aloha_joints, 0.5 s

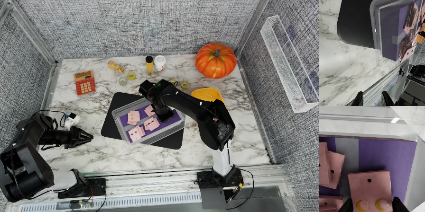R joints 42 114 92 -70 8 106, 291 -75 79, 6 -12 -99, -90 -43 0, 45. L joints 26 83 46 -73 47 25, 194 266 101, 12 -76 -64, 12 -63 77, 24. Camera -87 -25 889, 47 -3 -88, -6 -100 0
[0.458, 1.457, 0.803, -1.270, 0.821, 0.444, 0.26, 0.732, 1.997, 1.613, -1.214, 0.132, 1.852, 0.48]

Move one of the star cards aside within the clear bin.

[0.458, 1.457, 0.803, -1.270, 0.821, 0.444, 0.27, 0.733, 2.010, 1.626, -1.227, 0.133, 1.853, 0.64]
